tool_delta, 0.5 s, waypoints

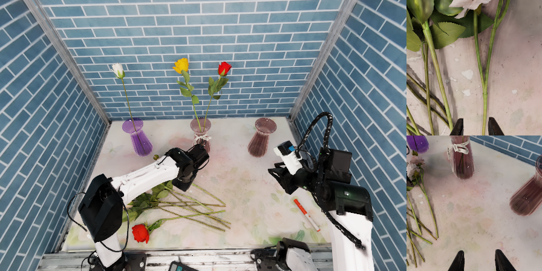R 233 559 303, -45 61 65, 81 -1 58, 29. L -89 745 348, -6 97 22, 50 -16 85, 24. Camera 846, -1 78 63, 100 2 0

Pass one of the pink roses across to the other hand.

R500500500500500500499 L490465503518498491499
